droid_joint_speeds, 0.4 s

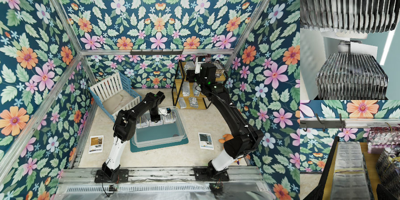R joints 16 95 104 -26 14 5, 500 -206 404, 96 1 -29, 1 -100 0, 74. L joints -37 127 114 -72 4 46, 357 28 81, 1 -10 -99, -99 -13 1, 56. Camera -120 73 885, 63 -1 -77, -1 -100 0

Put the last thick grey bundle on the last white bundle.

[-0.01, 0.08, 0.07, 0.01, 0.00, -0.01, 0.33, 0.00, 0.00, -0.01, 0.00, 0.00, 0.00, 0.54]
